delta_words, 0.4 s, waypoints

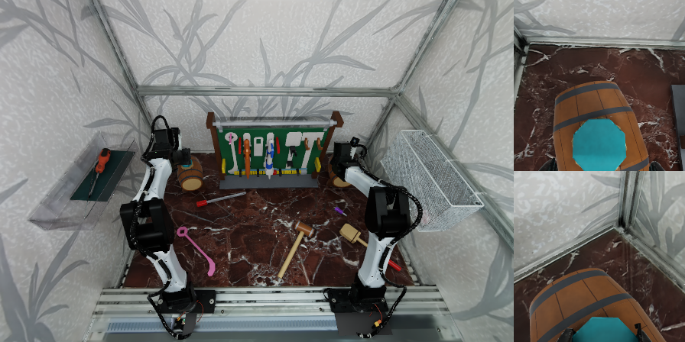R 435 728 680, 51 49 70, 81 1 -59, 38. L -318 669 632, -4 70 71, 100 0 6, 54. Camera 883, 1 77 64, 100 -1 0

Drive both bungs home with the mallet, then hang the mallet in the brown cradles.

R up 25 near 5 ccw 1 open 13 L right 40 down 10 near 40 tipnear 5 cw 6 tipright 1 close 8
